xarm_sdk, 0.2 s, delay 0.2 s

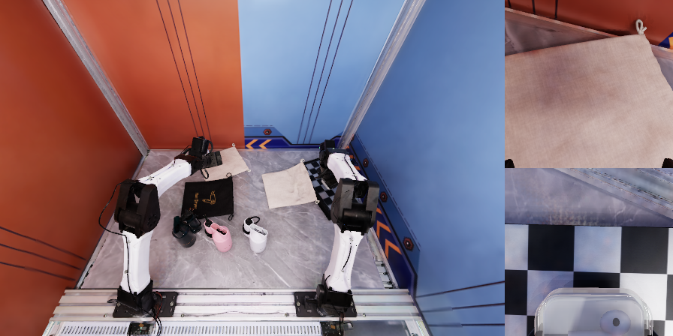R 469 -430 72, 17 -39 -91, -92 -38 -1, 58. L 578 145 108, 71 -11 -70, 9 -97 24, 87. Camera -55 -63 793, 65 0 -76, 0 -100 -1
right.set_servo_cartesian([468.7, -430.3, 72.0, -179.5, -24.9, -67.8])
right.set_gripper_position(525)
left.set_servo_cartesian([577.9, 145.2, 107.7, 161.2, -42.3, 18.2])
left.set_gripper_position(793)

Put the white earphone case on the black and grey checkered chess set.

right.set_servo_cartesian([466.9, -430.4, 57.1, -181.1, -23.8, -68.3])
right.set_gripper_position(468)
left.set_servo_cartesian([577.9, 145.3, 107.7, 161.3, -42.2, 18.2])
left.set_gripper_position(803)
